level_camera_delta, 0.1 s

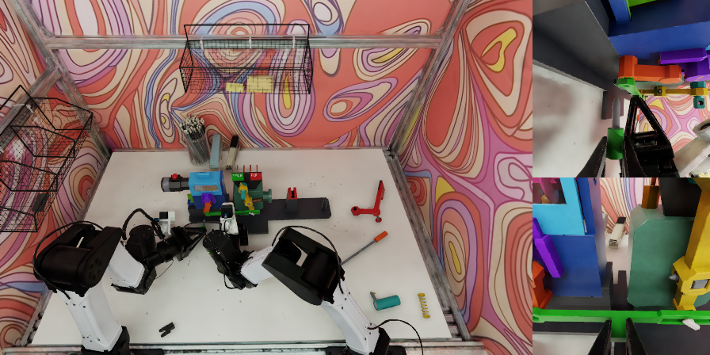R -111 816 516, -4 23 97, 100 -1 4, 13. L -202 823 468, 74 24 62, 28 -96 4, 13. Camera 880, 0 77 64, 100 0 0

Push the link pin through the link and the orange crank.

R497498499501500500487 L504492508502501499487
